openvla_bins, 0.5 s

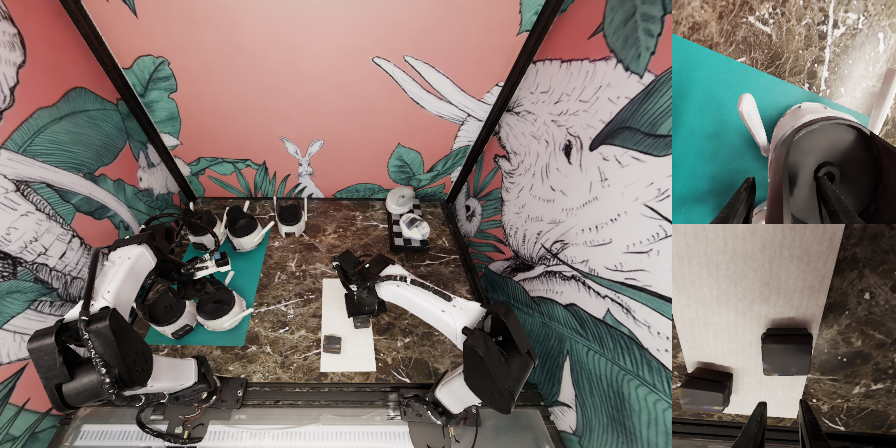R 75 259 703, -1 65 76, 99 -10 9, 24. L -361 181 714, 34 51 79, 37 70 -61, 45. Camera 795, 1 -64 -77

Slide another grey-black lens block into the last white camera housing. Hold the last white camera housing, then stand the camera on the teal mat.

128 128 128 128 128 128 63 121 86 91 140 118 119 119
